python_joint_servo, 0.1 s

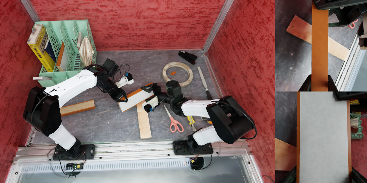R joints 28 81 22 34 -31 -89, 277 -68 121, 46 81 -37, 37 21 91, 74. L joints -33 93 71 -53 32 16, 234 43 147, -12 -56 -82, -78 -46 42, 22. Camera -164 -1 848, 53 -3 -85, -4 -100 1
right.servo_j([0.481, 1.408, 0.392, 0.585, -0.545, -1.561])
right.gripper.move(0.074)
left.servo_j([-0.576, 1.625, 1.240, -0.926, 0.564, 0.272])
left.gripper.move(0.022)

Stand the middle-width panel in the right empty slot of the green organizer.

right.servo_j([0.480, 1.408, 0.392, 0.584, -0.545, -1.561])
right.gripper.move(0.090)
left.servo_j([-0.578, 1.627, 1.248, -0.933, 0.568, 0.269])
left.gripper.move(0.000)
